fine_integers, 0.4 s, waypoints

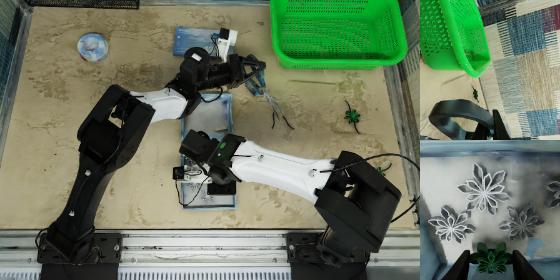R 167 -38 31, 1 3 -100, 100 0 1, 46. L 447 -142 127, 26 -96 -3, -24 -10 97, 8. Camera 1 -2 870, 31 -1 -95, 0 -100 1
16742,-3758,3113,-22116,-22140,-466,4575,44684,-14207,12697,16186,70,4030,781

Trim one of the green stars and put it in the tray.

16460,-4367,2072,-22188,-22209,69,4442,44776,-14152,12494,16193,83,3989,0
